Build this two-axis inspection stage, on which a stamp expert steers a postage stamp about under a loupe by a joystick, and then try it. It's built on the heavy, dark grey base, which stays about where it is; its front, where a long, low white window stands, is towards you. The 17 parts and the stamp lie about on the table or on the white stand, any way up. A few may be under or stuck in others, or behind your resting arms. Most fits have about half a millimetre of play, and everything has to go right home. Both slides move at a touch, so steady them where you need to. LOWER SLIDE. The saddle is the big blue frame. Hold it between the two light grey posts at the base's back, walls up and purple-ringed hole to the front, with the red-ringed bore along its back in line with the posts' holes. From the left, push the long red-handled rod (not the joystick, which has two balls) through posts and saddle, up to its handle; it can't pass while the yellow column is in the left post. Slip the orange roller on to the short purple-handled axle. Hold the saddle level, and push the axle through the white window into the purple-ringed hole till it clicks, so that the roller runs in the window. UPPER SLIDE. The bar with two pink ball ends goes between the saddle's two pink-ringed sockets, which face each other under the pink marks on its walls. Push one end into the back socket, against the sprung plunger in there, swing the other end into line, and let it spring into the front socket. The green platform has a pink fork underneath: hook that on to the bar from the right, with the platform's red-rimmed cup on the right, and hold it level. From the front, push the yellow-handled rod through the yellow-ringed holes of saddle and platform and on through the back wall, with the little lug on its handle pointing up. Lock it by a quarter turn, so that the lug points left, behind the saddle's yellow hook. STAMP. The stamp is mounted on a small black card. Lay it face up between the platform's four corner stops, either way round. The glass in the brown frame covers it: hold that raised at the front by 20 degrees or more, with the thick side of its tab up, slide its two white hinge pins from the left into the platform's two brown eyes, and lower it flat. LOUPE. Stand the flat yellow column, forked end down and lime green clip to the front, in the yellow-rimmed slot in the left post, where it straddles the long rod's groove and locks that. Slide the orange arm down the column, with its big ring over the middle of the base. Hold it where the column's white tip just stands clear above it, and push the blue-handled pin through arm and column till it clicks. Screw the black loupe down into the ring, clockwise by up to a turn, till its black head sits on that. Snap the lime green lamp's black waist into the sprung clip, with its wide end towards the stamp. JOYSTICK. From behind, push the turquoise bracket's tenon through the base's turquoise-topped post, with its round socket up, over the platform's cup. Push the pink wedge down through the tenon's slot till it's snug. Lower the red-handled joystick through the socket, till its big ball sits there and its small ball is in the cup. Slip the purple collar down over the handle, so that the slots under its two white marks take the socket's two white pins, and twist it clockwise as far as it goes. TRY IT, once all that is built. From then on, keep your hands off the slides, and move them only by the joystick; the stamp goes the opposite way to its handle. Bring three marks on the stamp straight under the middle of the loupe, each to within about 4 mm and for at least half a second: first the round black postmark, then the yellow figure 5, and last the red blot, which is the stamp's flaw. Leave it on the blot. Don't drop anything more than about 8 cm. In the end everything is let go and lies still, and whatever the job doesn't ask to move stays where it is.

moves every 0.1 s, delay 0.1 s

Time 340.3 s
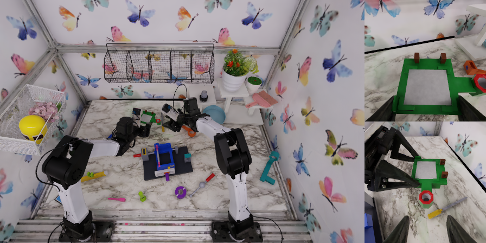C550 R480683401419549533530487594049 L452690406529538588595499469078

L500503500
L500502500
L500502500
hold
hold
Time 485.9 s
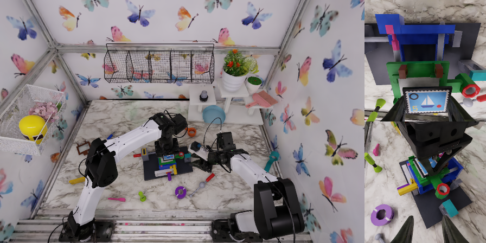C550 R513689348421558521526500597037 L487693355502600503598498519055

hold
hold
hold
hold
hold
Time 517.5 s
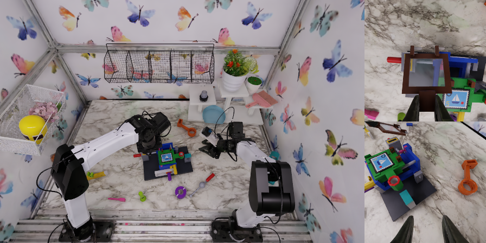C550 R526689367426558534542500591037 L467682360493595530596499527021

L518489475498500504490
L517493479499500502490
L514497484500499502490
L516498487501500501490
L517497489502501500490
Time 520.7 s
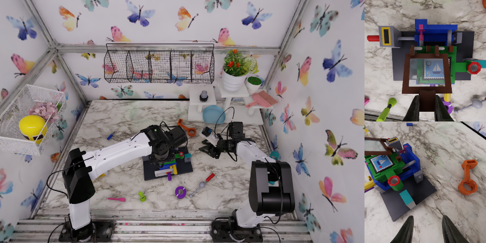C550 R526689367426558534542500591037 L481683347493595530598501520021

L504507500
L507505499
L506503500
L505500500
L504498500
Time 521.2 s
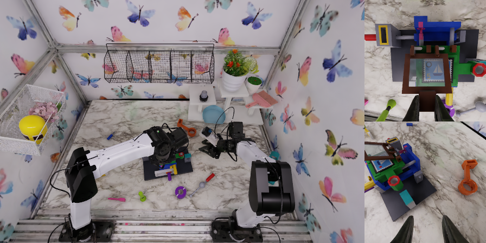C550 R526689367426558534542500591037 L481685347492595529598503520021

L504496500
L504497500
L504496500
L504496500
L504497500
L502498500
hold
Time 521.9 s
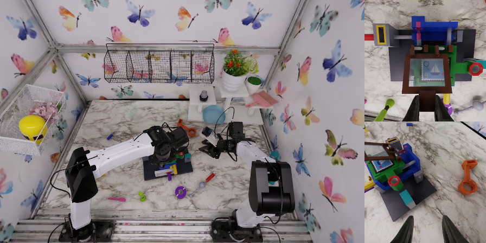C550 R526689367426558534542500591037 L482685347493595529598501520021

hold
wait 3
L501500501
L502500501
L503500501499500501490
L502501501
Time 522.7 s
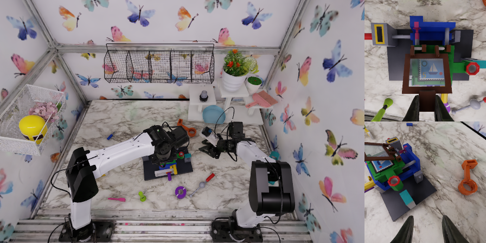C550 R526689367426558534542500591037 L483684347494596529598500520021

L505500501
L507500502
L506500501
L508499502
L508499501
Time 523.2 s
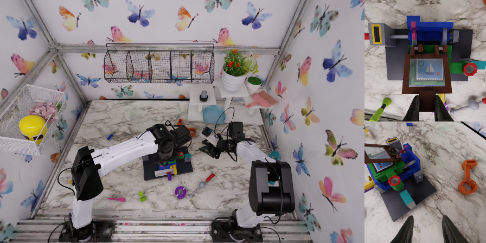C550 R526689367426558534542500591037 L485685348493596527598501521021

L508500501
L509500501
L509500500
L509500500
L508500500
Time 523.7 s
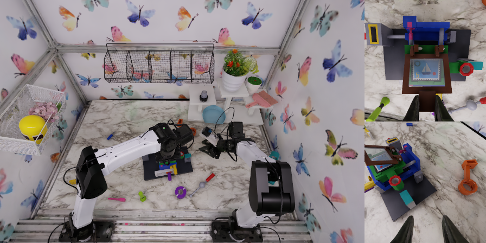C550 R526689367426558534542500591037 L487684349492596526598502522021

L507500499
L507500499
L507500499
L507500500
L506500500
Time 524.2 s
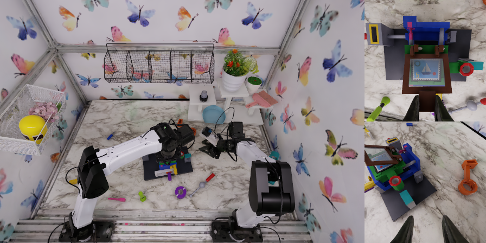C550 R526689367426558534542500591037 L487684349491596526598503522021

L506500500
L506500500
L506500500
L505500500
L505500500
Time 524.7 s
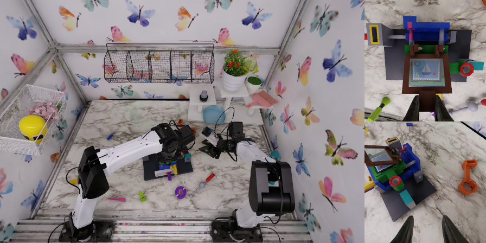C550 R526689367426558534542500591037 L487685349490596527598504521021

L505500500
L505500500
L505500500
L500500500500500500490
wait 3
L505500508513498499490
L509500516527495497490
L509504513533496499490
L508504512535495498490
L507504512533496498490
L506504511532497498490
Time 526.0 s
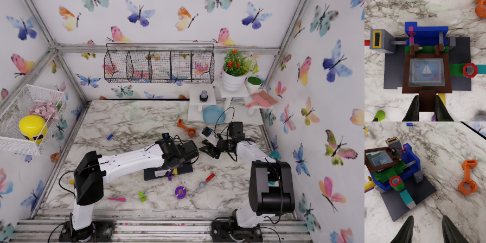C550 R526689367426558534542500591037 L487689347485586549598505521021

L502507505523500500490
L499510499515501501490
L499505500509501500490
L499502501504501499490
L496500501
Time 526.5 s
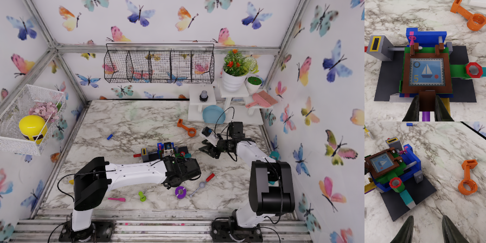C550 R526689367426558534542500591037 L488694346484572567598503521021

L495500501
L495500501
L495500501
L495500501
L495500501
L495500501500500501514
L495500501500500501510
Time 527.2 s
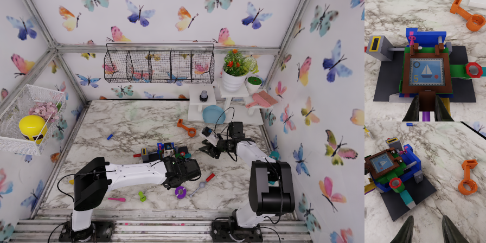C550 R526689367426558534542500591037 L488694346484572568598503521021

L495500501500500501509
L490500500500499503500
L490500501
L490498501
L491497501
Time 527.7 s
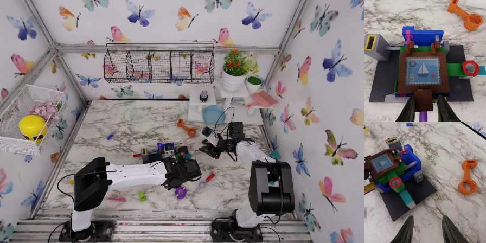C550 R526689367426558534542500591037 L490695346486572568598501520031

L491496501
L492495501
L493496501
L494496500
L495499500
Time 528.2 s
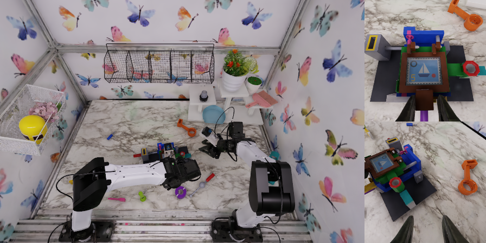C550 R526689367426558534542500591037 L489694345486572568598501520031

L496500500
L498500501
hold
hold
hold
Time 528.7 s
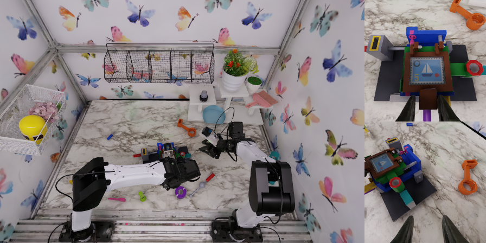C550 R526689367426558534542500591037 L488694345484572568598503520031

hold
L497494493500499502500
L493488484499498503500
L500483484500499501500
L510479485501501497500
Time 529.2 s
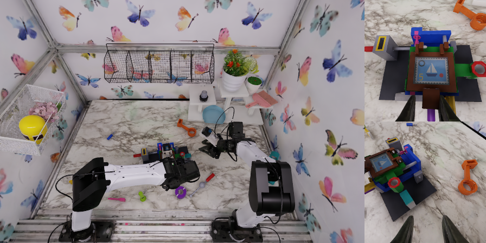C550 R526689367426558534542500591037 L486693344482571568598505521031

L509483491501501497500
L506489496
L503493499
L504495499
L504495500
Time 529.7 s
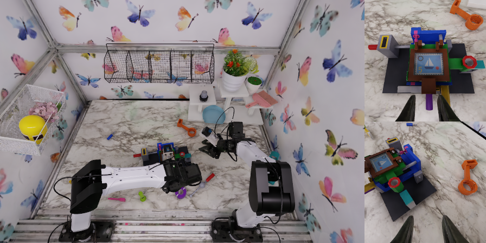C550 R526689367426558534542500591037 L488690341483571568598504520031

L504495500
L503497499
L502498499
hold
hold
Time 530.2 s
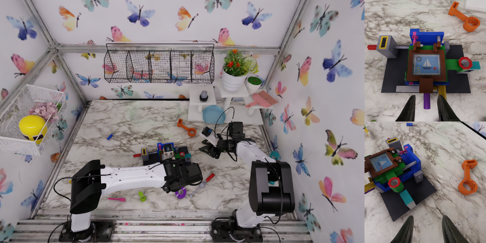C550 R526689367426558534542500591037 L489689341484571568598503520031

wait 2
L482496505490509514500
L463492509481518528500
L445486517473524535500
L433483524468526536500
L432489523466528531505
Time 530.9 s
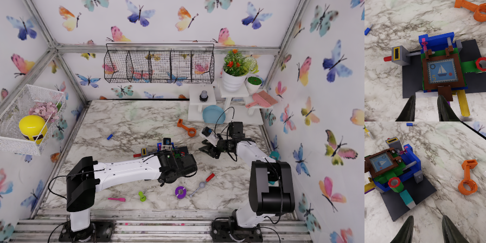C550 R526689367426558534542500591037 L479684345476575561596526507031

L437496520465531527505
L438508512463533523500
L437517506462535520500
L436528499461536517500
L438533496461538513500
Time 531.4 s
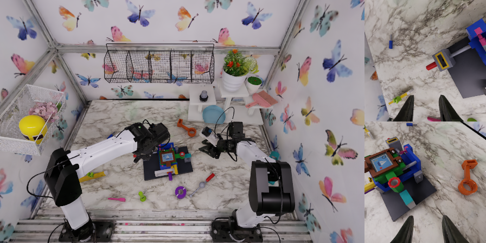C550 R526689367426558534542500591037 L454680356466584543583548471035

L441534491461539507500
L444534488462540502500
L447533482464542496500
L450533477466543492500
L455532476471541488500
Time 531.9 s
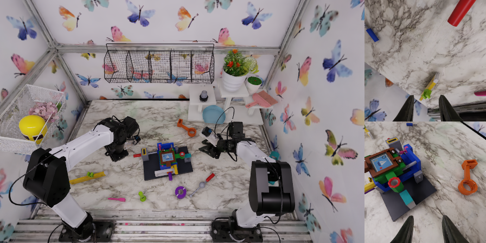C550 R526689367426558534542500591037 L421691353464593512553531421035

L459532477476538485500
L470533478483523488500
L478534478488510493500
L493526487493505495500
L501517494496503495500
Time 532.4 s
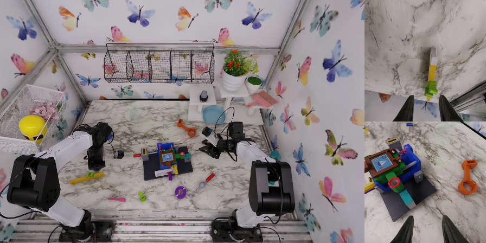C550 R526689367426558534542500591037 L403700344470595495532505405036

L504511500499502495500
L504510498498501495500
L504510497498500495500
L504510496497500495500
L504508496497500496500
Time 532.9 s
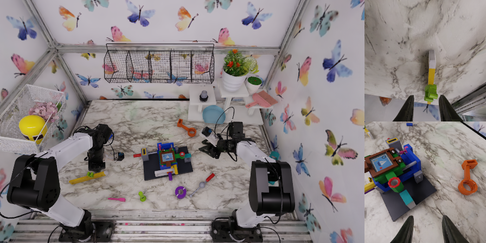C550 R526689367426558534542500591037 L403702344472596496529505405036

L503506497498500497500
L502505498
L501504498
L500503499
hold
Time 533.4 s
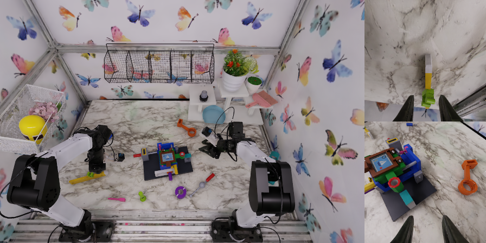C550 R526689367426558534542500591037 L404703343475597495529502404036

hold
hold
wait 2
L499506504501500500500
L498513508503500499500
L497515503501500500500
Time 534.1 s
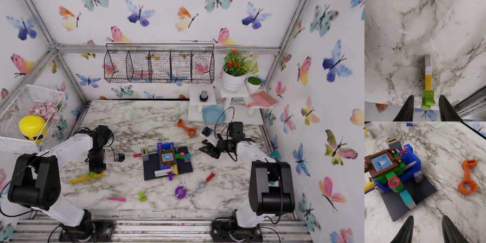C550 R526689367426558534542500591037 L404705343475597494530502405036

L497513497498500500500
L498513503501501500500
L498514509504501499500
L498511511505501499500
L498511509505501499500
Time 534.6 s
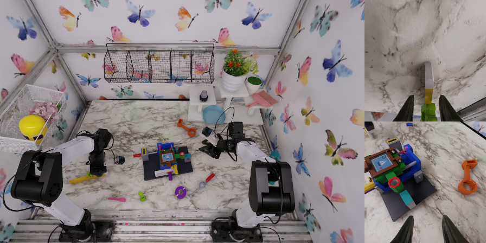C550 R526689367426558534542500591037 L402710342475597493530501405036

L498510507504501500500
L498511504
L498508502501500500500
L498506500500500500500
L498505497499500500500
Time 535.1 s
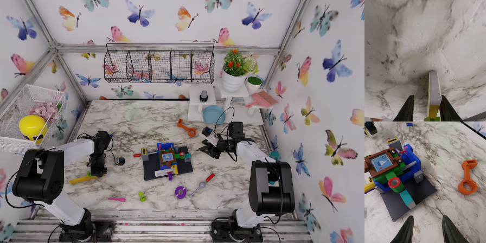C550 R526689367426558534542500591037 L401715343476597496530503405036

L498505495498501500500
L498505495497501500500
L499503497
hold
hold
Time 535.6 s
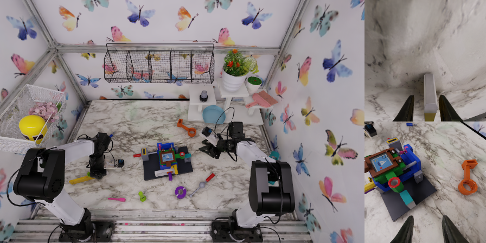C550 R526689367426558534542500591037 L400717342475597493530501404036

hold
L500500500500500500464
L500500500500500500464
L500500500500500500485
L501500500500500500491
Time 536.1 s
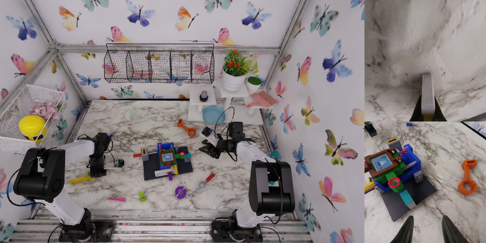C550 R526689367426558534542500591037 L400717342475597493529500404010

L500500500500500500491
L500500500500500500491
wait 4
R491500504498496500500 L499490499501497502491
R482500508497493499500 L498480499501495504491
R468499518497487500500 L500470518514489508491
R456497523499483500500 L502461540527485512491
R453497525500483500500 L511458556540481512491
